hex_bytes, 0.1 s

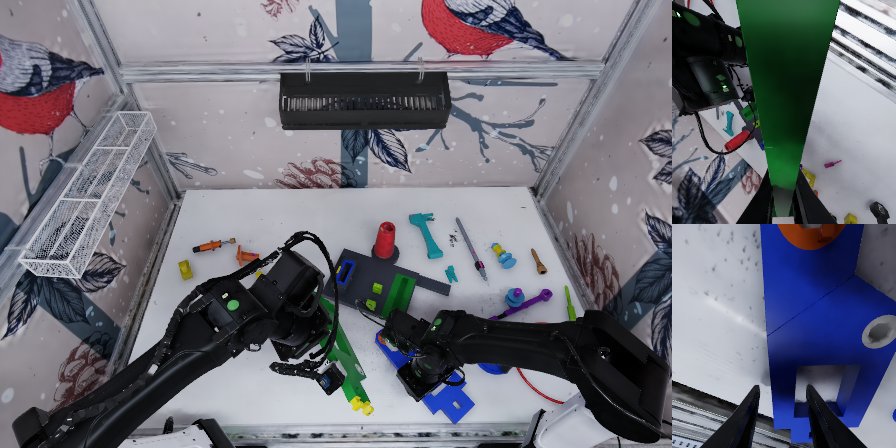R 173 853 275, -2 100 0, 82 1 58, 47. L -29 652 298, 42 87 25, -74 49 -45, 16. Camera 876, 0 76 65, 100 0 0

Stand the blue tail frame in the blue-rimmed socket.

800800800800800800F11800800800800800800FFF
